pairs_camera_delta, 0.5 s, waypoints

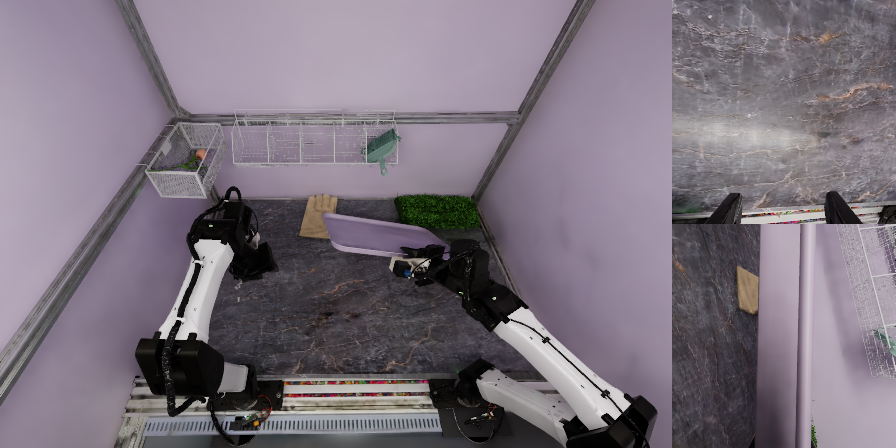R 185 76 738, -57 -32 76, 18 -95 -27, 14. L -191 133 765, 27 48 84, 92 -40 -7, 45. Camera 888, 0 -64 -77

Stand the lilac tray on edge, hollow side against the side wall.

R: position x=+57 y=-12 z=-30 rotation rx=-12.8 ry=+5.8 rz=+14.9 grip=-14 | L: position x=-38 y=+0 z=+2 rotation rx=+13.8 ry=-5.0 rz=+11.7 grip=+7
